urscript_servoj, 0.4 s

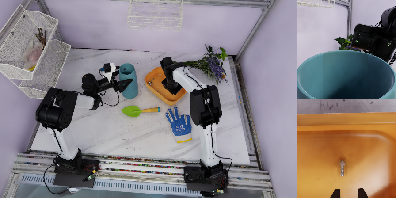R joints 24 128 105 -58 10 64, 439 -142 47, 20 -11 -97, -65 -76 -5, 17. L joints -10 109 45 74 51 -7, 415 99 205, 48 -87 11, -88 -48 2, 79. Camera -116 -36 915, 49 2 -87, 7 -100 1
servoj([0.4177, 2.2419, 1.8291, -1.0144, 0.1729, 1.1210]) # right
rq_move(204) # right
servoj([-0.1819, 1.9071, 0.7847, 1.2893, 0.8828, -0.1300]) # left
rq_move(26) # left

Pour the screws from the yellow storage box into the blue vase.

servoj([0.2617, 2.0006, 1.7110, -1.1175, -0.0282, 0.9760]) # right
rq_move(131) # right
rq_move(81) # left
